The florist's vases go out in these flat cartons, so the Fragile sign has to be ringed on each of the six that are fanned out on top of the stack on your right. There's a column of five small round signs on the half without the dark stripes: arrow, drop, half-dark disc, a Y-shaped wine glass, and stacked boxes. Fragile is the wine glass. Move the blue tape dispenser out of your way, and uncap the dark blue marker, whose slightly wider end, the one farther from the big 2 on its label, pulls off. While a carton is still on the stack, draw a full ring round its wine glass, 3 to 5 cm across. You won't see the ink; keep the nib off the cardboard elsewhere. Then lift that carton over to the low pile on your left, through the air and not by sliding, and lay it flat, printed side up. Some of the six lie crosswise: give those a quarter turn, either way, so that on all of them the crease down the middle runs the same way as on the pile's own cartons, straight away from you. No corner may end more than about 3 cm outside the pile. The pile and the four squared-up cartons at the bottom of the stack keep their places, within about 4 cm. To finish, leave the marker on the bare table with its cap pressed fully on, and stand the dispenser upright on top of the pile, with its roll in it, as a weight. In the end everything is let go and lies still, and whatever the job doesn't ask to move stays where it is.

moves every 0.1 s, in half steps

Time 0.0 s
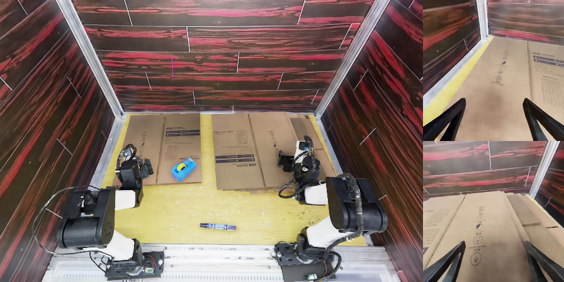C552 R586692384502529596600506496093 L412699375470545584594501534093

R487498473485502500500 L519494488487502501500
R474496446471504498500 L540486476473504502500
R474492446471504498500 L539480478475504503500
R466494442473500496500 L539468491478510504500
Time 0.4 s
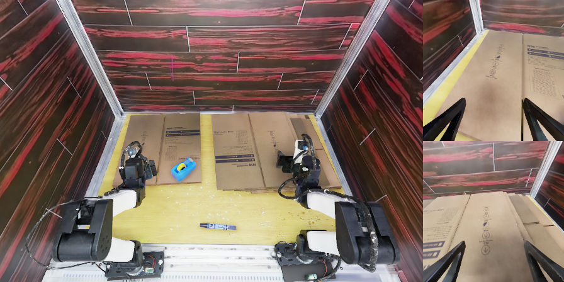C552 R582687379502534594600505496093 L418697373473553581596504529093

R464510441468496496500 L534480493474514506500
R460500449473492496500 L532486494475518508500
R456488449476488494492 L540482497475524508500
R451492446474484493492 L544484497475528508500
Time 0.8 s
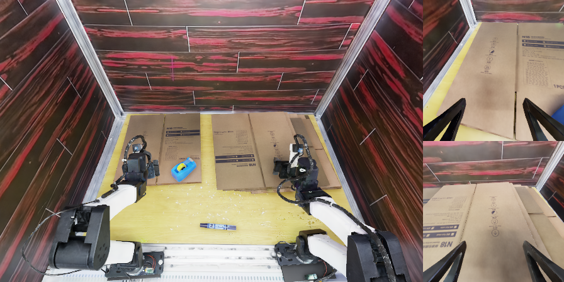C552 R574686371497545589600503502088 L423697372478562575597509521093

R455500451475484493495 L540484499479526506500
R454500445473484491494 L544482497476528505500
R450502440470482490494 L545484495473530507500
R457496451477484492500 L540482497476526505500
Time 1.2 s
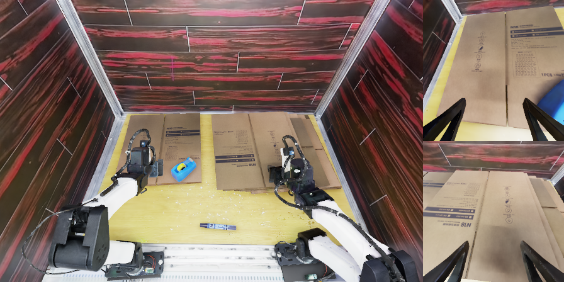C552 R565686363489556582599500514081 L429695372485570569599513507093

R458492448477484492493 L542488496474528506500
R454496443474484493493 L543498489469528508500
R459492452479486496500 L539500491473526507500
R456490449479486496494 L542496492473528507500
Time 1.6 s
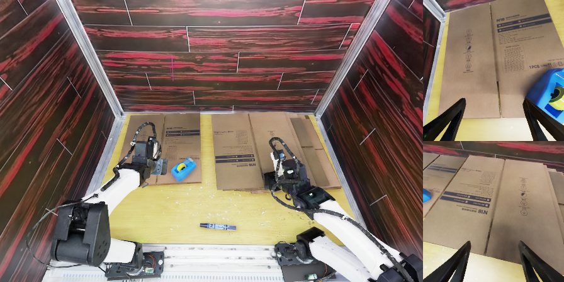C552 R557686355482566573597499525074 L434694372491578562599516494093

R454492445476486494494 L541496490468528506500
R457490452481486495500 L538494491473526507500
R457490451479486496494 L541494490472526505500
R454496445475486493494 L541498484468528506500
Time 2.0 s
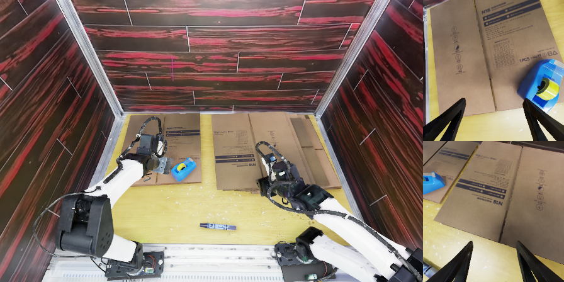C552 R548686347476574563594500535067 L440693372496585552597517481093

R455494451476486494500 L538496487472526505500
R454492449476486494494 L540494486470528506500
R452494446474484495494 L540494482468528506500
R454492449479484496500 L535494486472526505500
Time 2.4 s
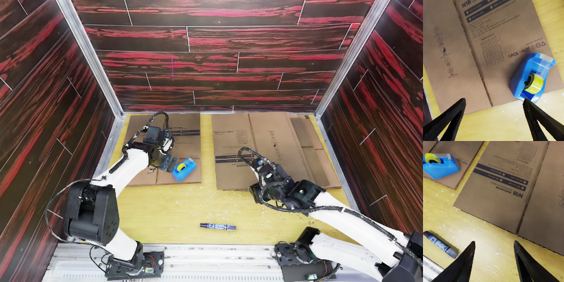C552 R539686339473582550589501546061 L446692372499591541593516467093

R451492446477482496494 L538494487472526505500
R447494442474482495494 L540494486470528506500
R451494446475482497500 L537492490474524506500
R445490449477480496494 L543492496476526505500
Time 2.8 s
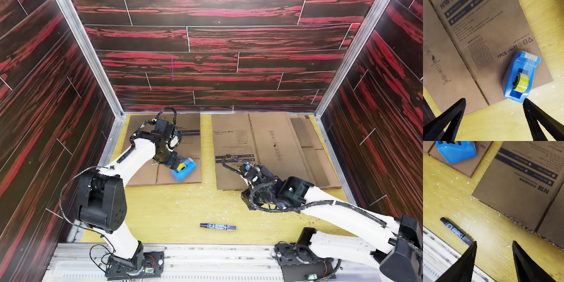C552 R531686331471588538583504555055 L451692373500595530588514455093

R441488450480480497494 L543490500475524503500
R444486458482480499500 L538490504480522504500
R451490457482484499494 L535494495477522503500
R461492457481486497494 L529496480475520503500
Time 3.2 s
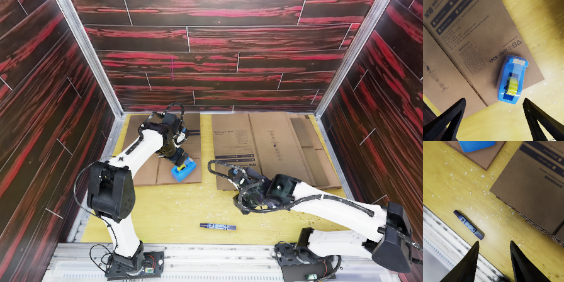C552 R522686325470592527577507563047 L457691376501597522584511446093

R463494457481486497500 L527496481475520503500
R469494461484488498500 L524498480478518504500
R476494467486490497500 L520498479480516504500
R484492476488494498500 L513498480484512502500
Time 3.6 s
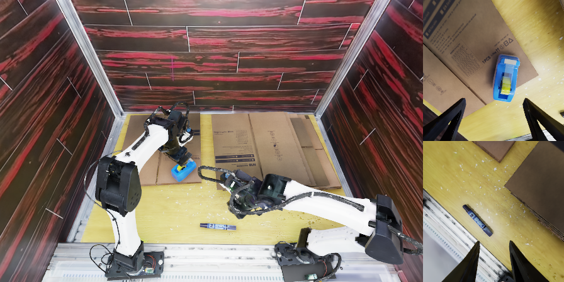C552 R518686320470594518574510567046 L460691375501599515579508440093

R492490486499480496500 L514498481484512502500
R496490491507468495500 L517496484482514503500
R499490492510456494500 L523496487482516503500
R497488493514450492500 L526498483480516504500
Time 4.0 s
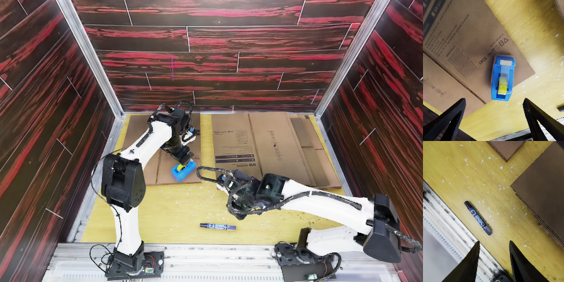C552 R517686320471594517565507576046 L463690376500600510576506436093

R497488493514448492500 L522498478477516503500
R497488493514452492500 L520496479479514502500
R498488494509466496500 L511498478484512502500
R496488495506478498500 L506498478487508501500
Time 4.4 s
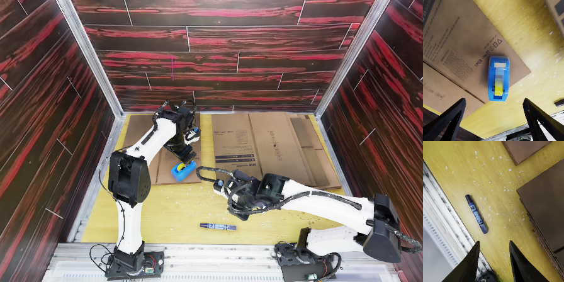C552 R517686319471594516550500587046 L465691375499600505573504432093

R496488495502486499500 L504498479489506500500
R496488495500490500500 L505496485491504499500
R496488495500494500500 L506496487492504501500
R496488495 L506496489494504500500
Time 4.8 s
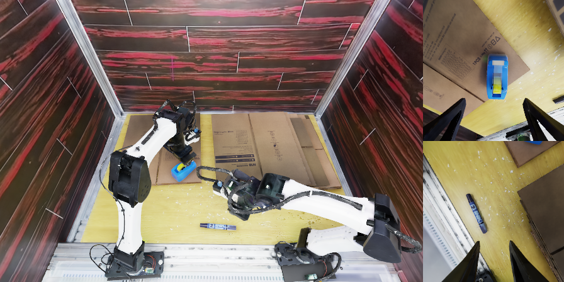C552 R517686320471594516547499589046 L465690375499600503573502431093

R498492494 L504498490494504500500
R500496494 L503502490
R500500494 L500500496
hold
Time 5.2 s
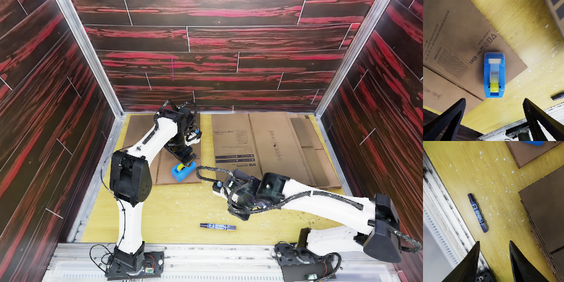C552 R517685319471594516545499589046 L465690373499600500571501430093

hold
hold
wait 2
L504530509506500498500
L507558517509502496500
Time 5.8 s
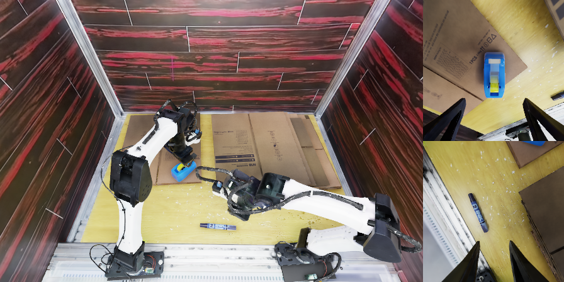C552 R517685319471594515545499589046 L465692373499600500571501430093

L507572519511502496500
L507570517509502496500
L505566513509500496500
L503572507504500499500
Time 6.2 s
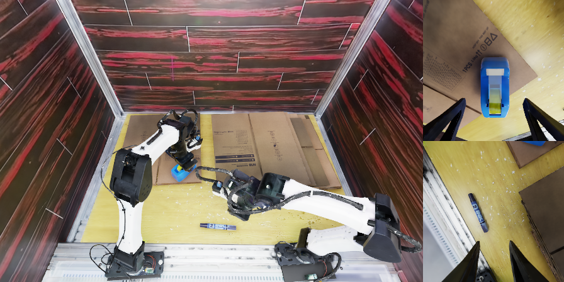C552 R517685319471594515545499589046 L466703373500600501571501429093

L499578498
L499556496498500501482
L497534493498500501482
L499514496500500500473
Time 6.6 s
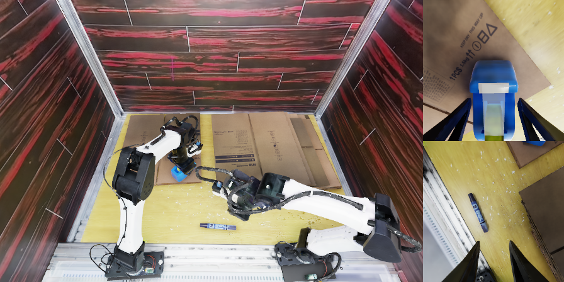C552 R517685319471594515545499589046 L465710373499600500571500429071

L499510496500500500482
L494508485494500502473
L490508476491500504481
L489478477491500504484
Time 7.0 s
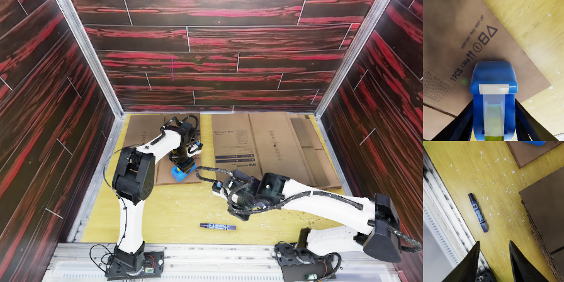C552 R517685319471594515545499589046 L466710373499600500571500429056

L488448475491500504484
L487420473491500504484
L491428484
L478424487504502499490
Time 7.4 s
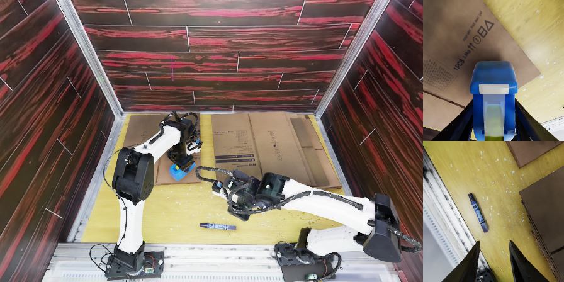C552 R517685319471594515545499589046 L465704371497600495570498429056

L462420485511502496490
L440426474513502495490
L421438465516500496490
L415460461512500497490
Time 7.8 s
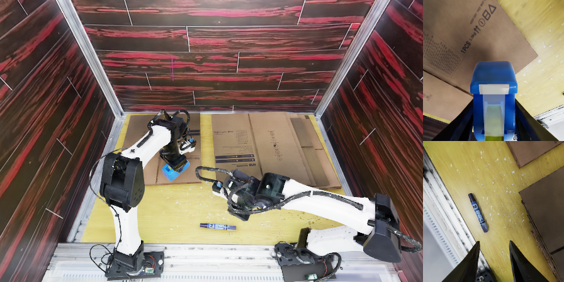C552 R517685319471594515545499589046 L457697366499600497570499428056

L420478456508500499490
L426484456508502499490
L427484452509502501490
L445480466511502500490
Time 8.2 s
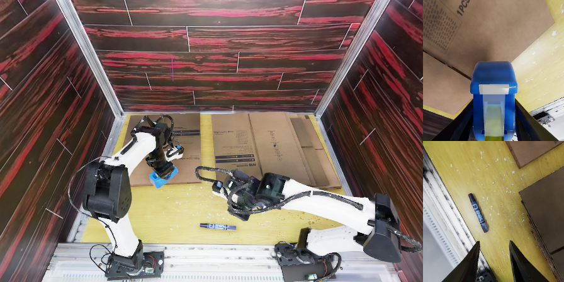C552 R517685319471594516545499589046 L445697358499600496570498429056

L447480463511502500490
L444484456511502500490
L431488441507500501490
L445484455507500501490
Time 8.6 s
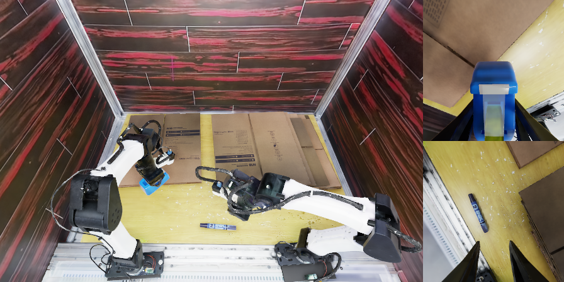C552 R517685319470594516545499589046 L437696350500600496570498429056

L450484455507502501490
L448488445507504501490
L439492428503502501490
L450490445
